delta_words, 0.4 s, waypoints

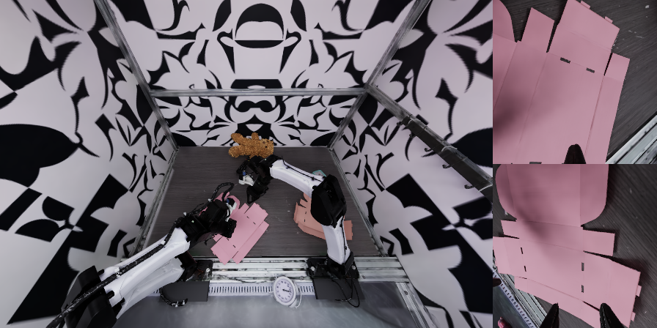R 28 696 325, -37 88 -30, 61 47 64, 34. L -52 705 204, 51 83 24, 83 -39 -40, 0. Camera 802, 0 78 62, 100 0 0

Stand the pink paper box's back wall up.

R left 31 up 4 away 20 tipnear 6 cw 2 tipleft 11 open 6 L right 6 down 7 away 6 tipaway 1 tipright 1
